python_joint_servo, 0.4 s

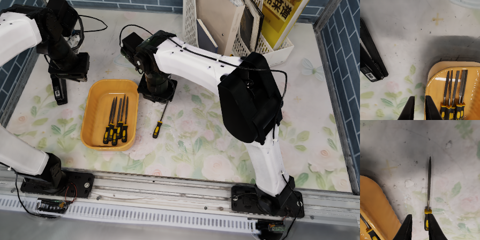R joints 52 123 104 -65 2 62, 271 34 77, 6 5 -100, -18 -98 -6, 22. L joints -5 92 72 -63 -1 -11, 305 279 118, 12 1 -99, 9 -100 0, 17. Camera -96 -63 710, 43 3 -90, 9 -100 0
right.servo_j([0.908, 2.146, 1.808, -1.139, 0.034, 1.077])
right.gripper.move(0.022)
left.servo_j([-0.091, 1.599, 1.250, -1.100, -0.014, -0.191])
left.gripper.move(0.017)

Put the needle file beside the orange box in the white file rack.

right.servo_j([0.907, 2.187, 1.810, -1.194, 0.009, 1.101])
right.gripper.move(0.023)
